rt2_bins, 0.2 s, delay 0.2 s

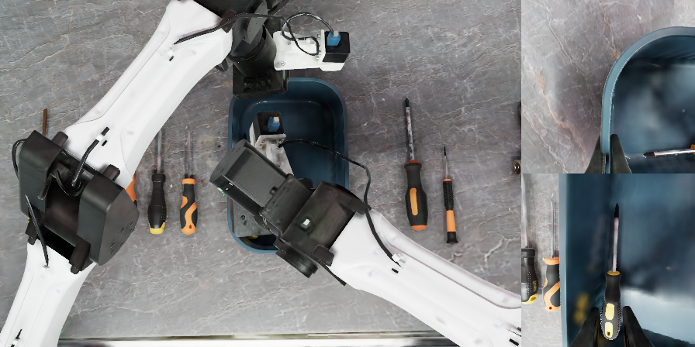R 237 5 54, 22 28 -94, 9 -96 -26, 24. L 402 -27 59, -10 -33 -94, -99 0 10, 6. Camera 159 -1 777, 16 0 -99, -1 -100 0

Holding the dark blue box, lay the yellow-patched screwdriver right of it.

0 128 129 124 126 129 128 191 128 128 128 128 128 128 255
